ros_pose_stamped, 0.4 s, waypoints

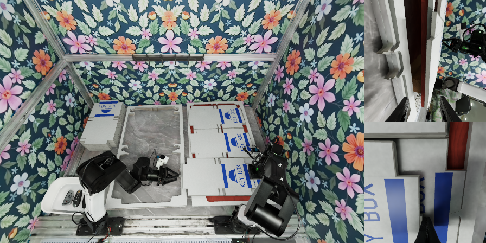R 214 -428 67, 17 -1 -99, 0 -100 1, 0. L 205 -28 64, 1 -97 -24, 2 -24 97, 44. Camera -107 -62 916, 62 0 -79, -1 -100 0
right_pose: {position: {x: 0.2136, y: -0.4277, z: 0.0669}, orientation: {x: 0.996, y: 0.000, z: 0.085, w: 0.008}}
right_gripper: {position: 0.0000}
left_pose: {position: {x: 0.2049, y: -0.0283, z: 0.0636}, orientation: {x: 0.788, y: 0.011, z: -0.003, w: 0.615}}
left_gripper: {position: 0.0435}

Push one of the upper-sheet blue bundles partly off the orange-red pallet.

right_pose: {position: {x: 0.2137, y: -0.4269, z: 0.0669}, orientation: {x: 0.996, y: 0.003, z: 0.084, w: 0.003}}
left_pose: {position: {x: 0.2049, y: -0.0284, z: 0.0638}, orientation: {x: 0.788, y: 0.012, z: -0.003, w: 0.616}}
